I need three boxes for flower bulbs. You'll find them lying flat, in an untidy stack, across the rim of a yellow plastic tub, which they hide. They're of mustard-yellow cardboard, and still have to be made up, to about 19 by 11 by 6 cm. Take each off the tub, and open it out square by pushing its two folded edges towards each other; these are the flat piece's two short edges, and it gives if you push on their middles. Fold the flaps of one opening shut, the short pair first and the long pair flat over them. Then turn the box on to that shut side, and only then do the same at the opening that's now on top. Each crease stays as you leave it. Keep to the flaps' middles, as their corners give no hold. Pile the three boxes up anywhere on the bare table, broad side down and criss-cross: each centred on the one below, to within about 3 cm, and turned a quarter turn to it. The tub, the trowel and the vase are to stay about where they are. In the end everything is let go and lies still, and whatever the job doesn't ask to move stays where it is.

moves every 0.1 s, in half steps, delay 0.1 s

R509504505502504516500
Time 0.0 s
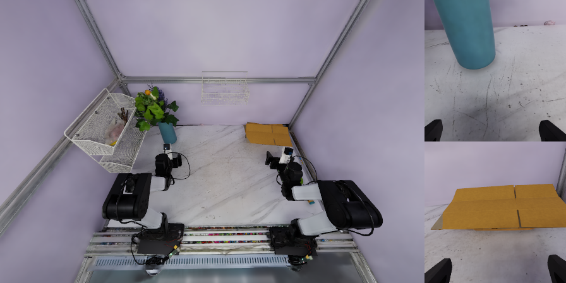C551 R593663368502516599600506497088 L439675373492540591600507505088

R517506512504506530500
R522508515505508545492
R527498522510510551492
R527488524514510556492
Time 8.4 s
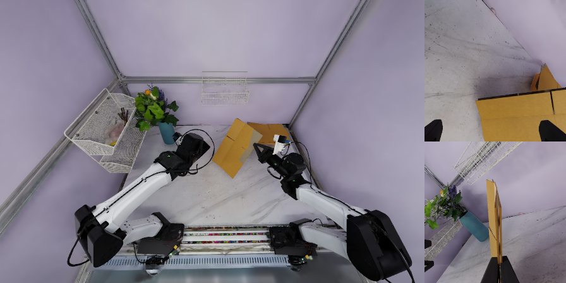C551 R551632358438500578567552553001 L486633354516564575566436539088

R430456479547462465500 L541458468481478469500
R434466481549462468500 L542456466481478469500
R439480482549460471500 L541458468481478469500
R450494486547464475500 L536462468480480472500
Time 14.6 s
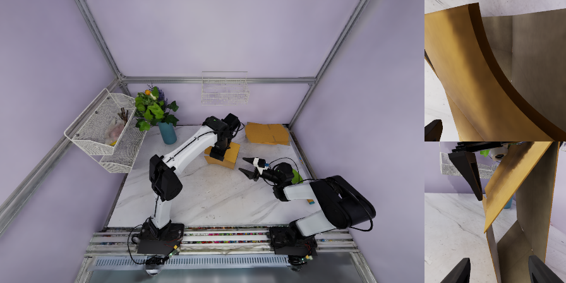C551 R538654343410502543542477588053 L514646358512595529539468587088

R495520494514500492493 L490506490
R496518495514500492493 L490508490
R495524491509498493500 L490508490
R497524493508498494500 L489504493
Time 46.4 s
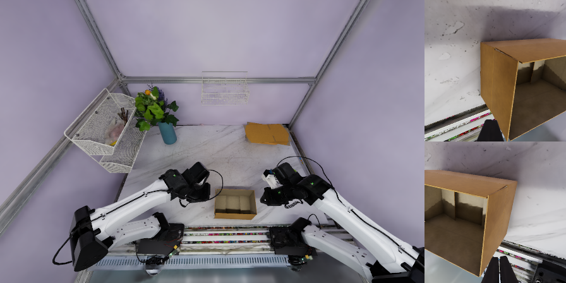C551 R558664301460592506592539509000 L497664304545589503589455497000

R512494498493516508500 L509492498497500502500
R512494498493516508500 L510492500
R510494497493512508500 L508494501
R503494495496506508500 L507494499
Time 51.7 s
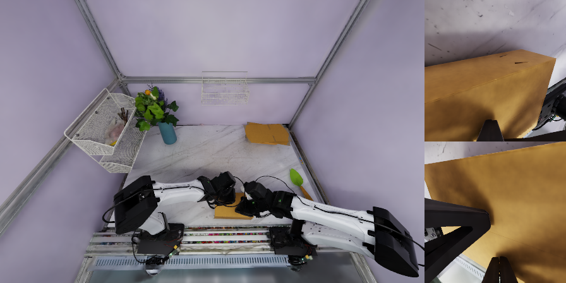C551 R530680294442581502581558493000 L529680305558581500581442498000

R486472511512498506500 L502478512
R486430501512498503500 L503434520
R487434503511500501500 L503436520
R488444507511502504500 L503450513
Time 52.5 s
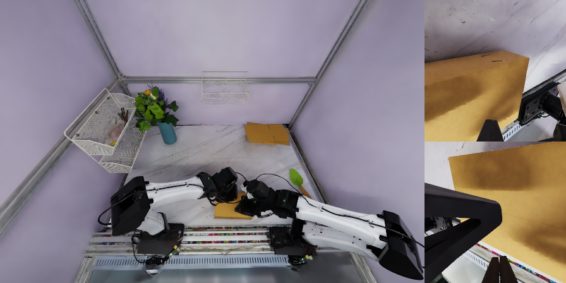C551 R529674293441581503581559495000 L530673307559581501581441498000

R493490511506502501500 L494498505
R493490508 L494498502
R494492505 L496500501
R497498502 L496504498
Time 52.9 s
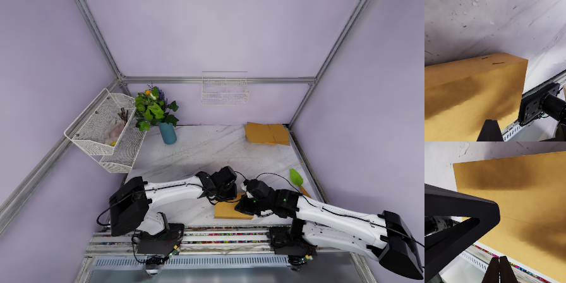C551 R529673295441581506581559496000 L530672308559581502581441497000

L498504497
hold
hold
R497496500
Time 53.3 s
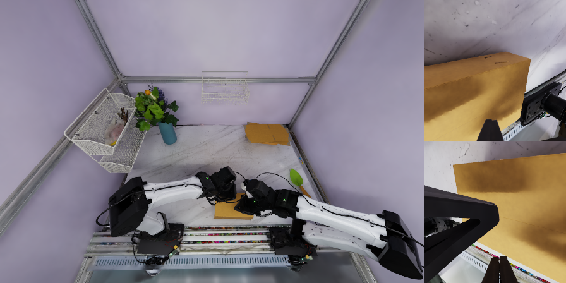C551 R529673295441581506581559495000 L529673308559581502581441497000

hold
hold
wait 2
R509486524510494490514 L492490506499494498514
R517472550519488479509 L482480512500488497507
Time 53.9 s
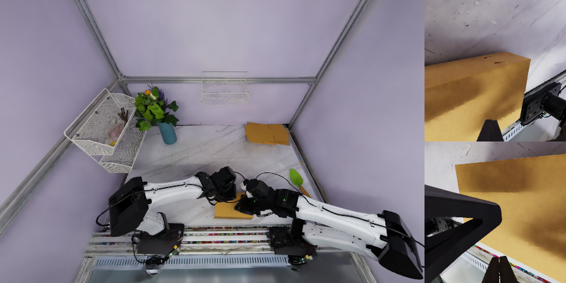C551 R529672295441581506581559496002 L529672308559581502581441497001

R520474551521488478506 L480480513500488497500
R533478558524488473505 L474478516499484498500
R545486556524484463507 L471482518498482501500
R542490549519488467500 L473490514498484504500
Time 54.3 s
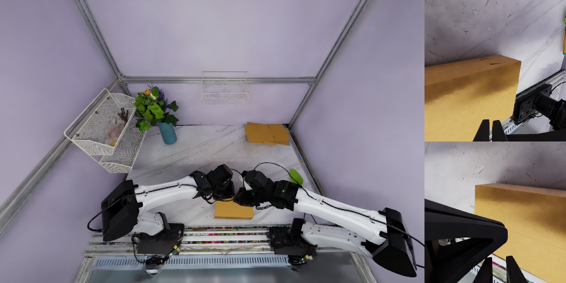C551 R529666303447584512585553507013 L527668309562578505578438500004

R544490555524484466507 L470486517498482504506
R552496556526482462507 L467484519498480504506
R560502565529482456508 L460480524497476502507
R561506569532480454505 L459476525498476501500
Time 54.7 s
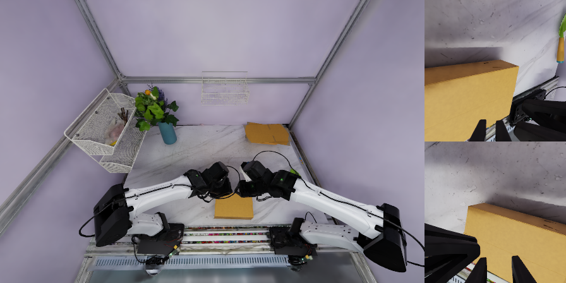C551 R532662313458588520590539520023 L523664312562578510577437506010

R565512568534480453507 L458476524498476501506
R565512568534478453505 L458478524498476504500
R565510571535478451508 L458478524498474504506
R563506572537480453506 L459476525498474504500
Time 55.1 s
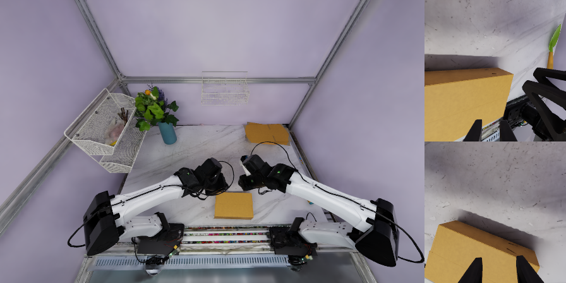C551 R539662323473591532593516533031 L517659316562576517575435514018

R561504577538480454507 L460470527498474501506
R559500581539480456505 L461466528500474500500
R558502582539480456507 L464460529502476499506
R558506579538480454505 L467456529502476499500
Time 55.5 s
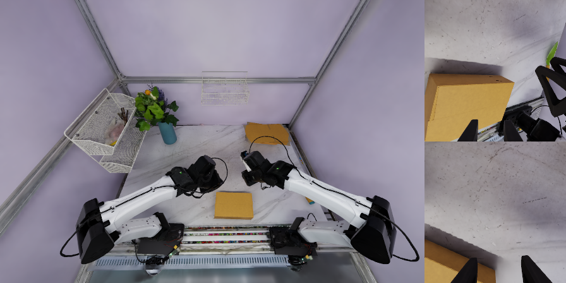C551 R547662336488587548589487545041 L510655319560576524573436523026

R558512576535480454507 L467454532502476499506
R558512576535480454505 L465454530500474497500
R558510579538480454505 L464456529500474497506
R556508583538480454500 L463456527500476497500
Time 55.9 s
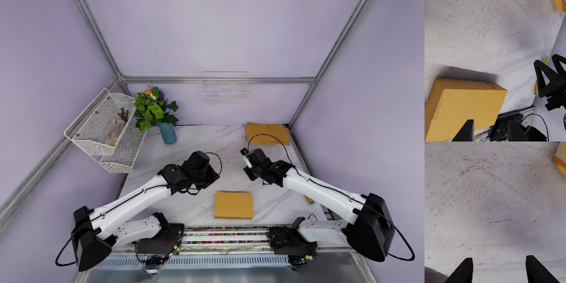C551 R553663345498580560580465549048 L505650322558575530569434530032

R556504589539482456500 L464456529502476499506
R551502592539482456500 L464456529502476499500
R549500594540480458500 L464456529502476499506
R548498592540480458500 L461456528502474499500
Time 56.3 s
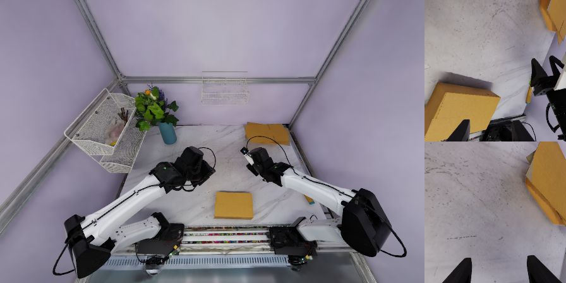C551 R562665359507566575563439548050 L499644327556574538564433537040

R549494594542480459500 L463456527502474499506
R547490593544478459500 L463456527502476499500
R544486593544478459500 L461456528500476497505
R540482591546476461500 L461458528500476497500
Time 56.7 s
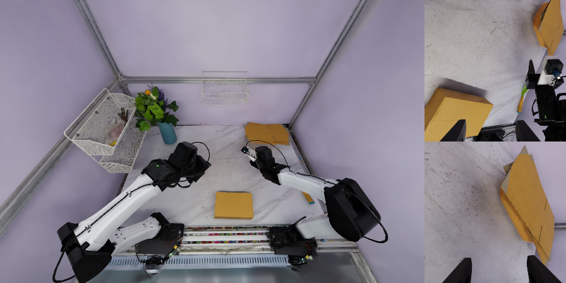C551 R569667370511553584546422543050 L494639330553573544559432543046

R536480589545474464500 L462458526502476496506
R535478585545474464500 L465458523503476498500
R521476558536480474500 L474466518502482499500
R507492538534480475500 L474466518502482499500
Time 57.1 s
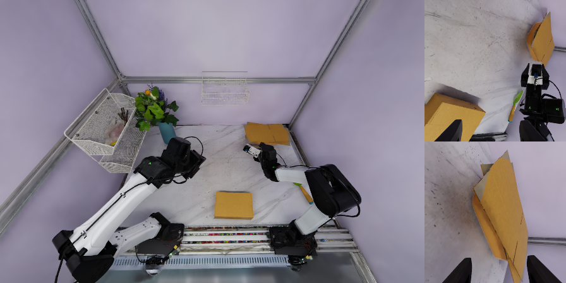C551 R576669384511537592526409533050 L489634333549572550553430548052

R500504523534480478500 L474470518502484499500
R502524516531482478500 L475470520502484499500
R509520505520488484500 L483476514500488500500
R507500505523490487500 L486476514500488500507
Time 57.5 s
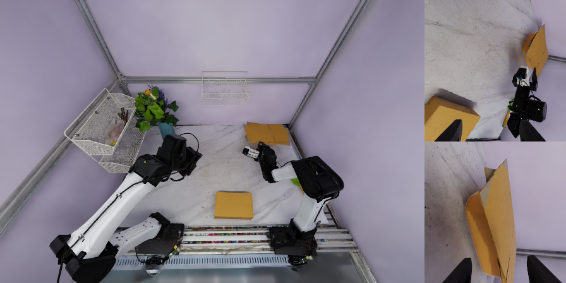C551 R576675388506525597511404525050 L485630335546571553549429551052

R505488506525492490500 L486480514500488500507
R508502504521492491500 L485482517500488500500
R511514501515494490500 L487484516500488500500
R510508500515494493500 L488484514500490500500
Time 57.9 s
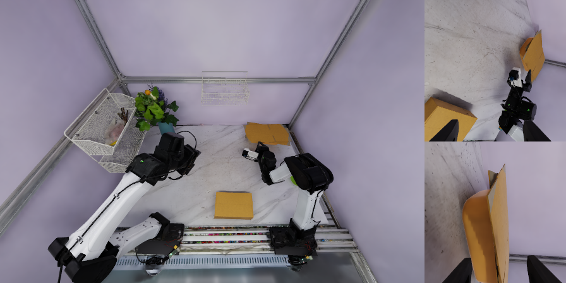C551 R575675390503517598505402517050 L483628336545570555547429552059

R510506500515494493500 L488484514500490500500
R510508500515494493500 L490484516500490500500
R510506500512494493500 L491486515500492500500
R509498498510496497500 L494488512500492500500
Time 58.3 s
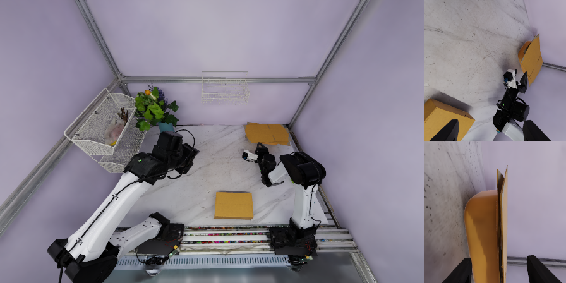C551 R576678390501512599500401512050 L482627337544570556545429554059

R507490499507498499500 L496490511500494500500
R506490498507498502500 L497490510
R509494498 L497490510
R509494498 L497490510
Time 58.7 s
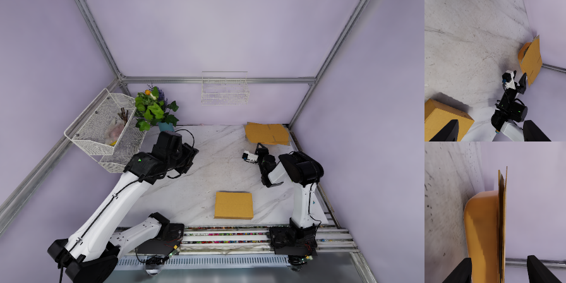C551 R576678390500510600499401510050 L482627337544570556545429554059

R507500497 L497492510
R505504496 L498496507
R501508494
R502510496
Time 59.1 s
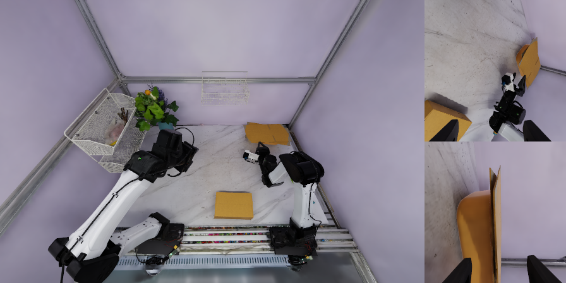C551 R576676391500507600500400507050 L482626338543570557544429555059

R502508496
R502506499
R502504499
hold
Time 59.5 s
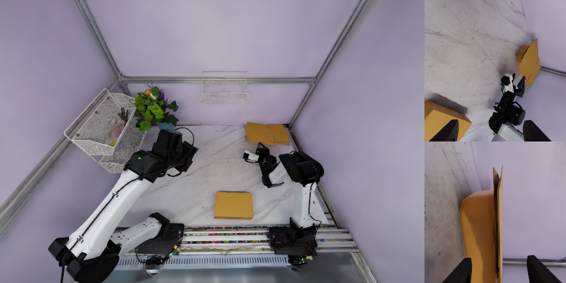C551 R577677390499508600499400508050 L481626338542570557544429555059

hold
R499502521503502500500
R498502542
R496498562508502501500
R497490569510500500500
R497496548507500499485
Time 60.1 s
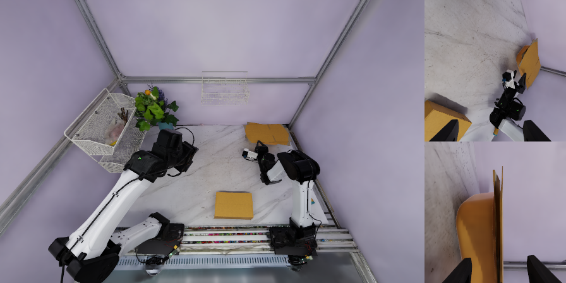C551 R576677396500505600500400505050 L481626338542570557544429555059

R497500525502500499485
R497500510499500498479
R496498508499500498487
R495498507500498497471
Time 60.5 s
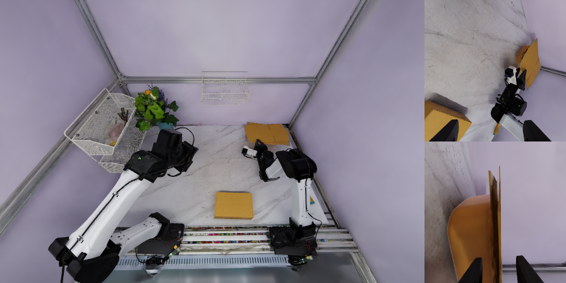C551 R576678400500503600500400503027 L481626338542570557544429555059

R495496507500498497477
R497496505502500499493
R498498504
R498500504
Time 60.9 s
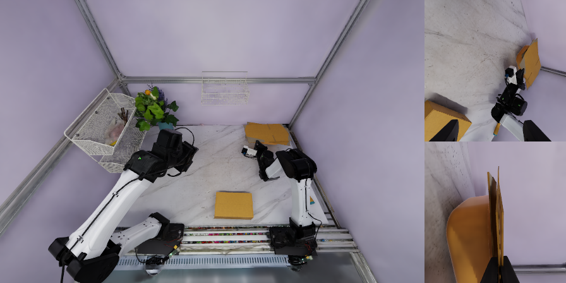C551 R576677401500503600500400503002 L481626338542570557544429555059

hold
R498470501
R497440500
R497430500
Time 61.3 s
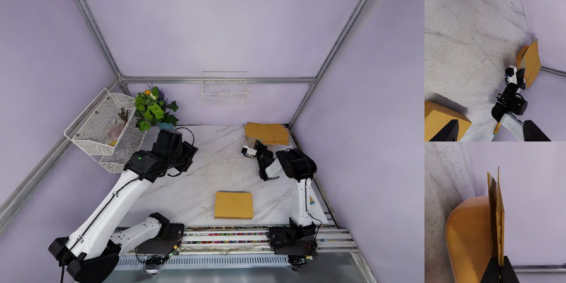C551 R576677401500504600500400504002 L481626338542570557544429555059

R483422475502494506499 L506498501
R471430451503490513499 L510496500500498500500
R461442432499488518499 L514494502
R459452446499488518499 L511496501500496500500
